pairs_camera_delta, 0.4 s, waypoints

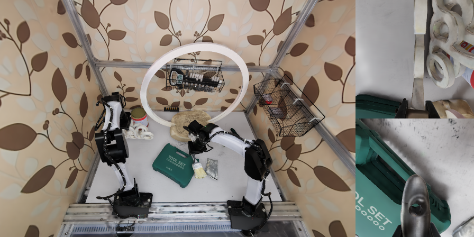R 90 210 893, -27 64 72, 94 0 35, 25. L -305 54 892, 2 55 83, 4 -83 55, 17. Camera 909, 4 -66 -75

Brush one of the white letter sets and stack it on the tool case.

R: position x=+104 y=-25 z=+14 rotation rx=-1.9 ry=+8.0 rz=+34.6 grip=-25 | L: position x=+68 y=+2 z=-84 rotation rx=+18.1 ry=+13.7 rz=+2.5 grip=-17
